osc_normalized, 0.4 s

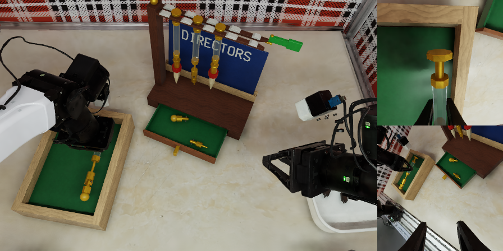R 191 -170 259, 45 60 -66, 36 -80 -48, 38. L 295 176 103, 8 -7 -99, -18 -98 6, 14. Camera -6 0 755, 47 -4 -88, -2 -100 3

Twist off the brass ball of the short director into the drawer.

[-0.040, 0.230, 0.006, 0.219, 0.024, 0.155, 0.15, -0.017, -0.064, 0.140, -0.270, -0.076, 0.016, 1.00]
